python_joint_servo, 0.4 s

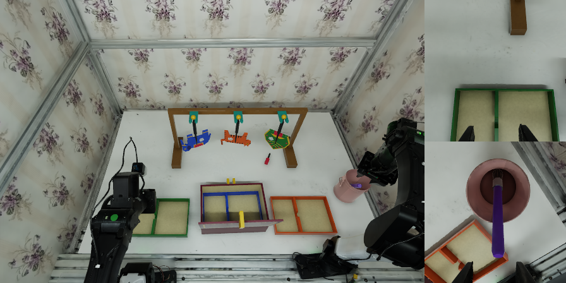R joints -33 82 82 -82 2 12, 212 -451 207, 12 -10 -99, -71 -71 -1, 38. L joints -5 49 46 -49 0 0, 238 281 181, 63 -6 -78, -10 -100 0, 38. Camera -109 95 891, 61 -6 -79, -10 -99 0
right.servo_j([-0.571, 1.423, 1.424, -1.431, 0.037, 0.210])
right.gripper.move(0.038)
left.servo_j([-0.091, 0.850, 0.804, -0.862, 0.000, -0.002])
left.gripper.move(0.038)

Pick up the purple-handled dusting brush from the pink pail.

right.servo_j([-0.603, 1.563, 1.400, -1.399, 0.024, 0.174])
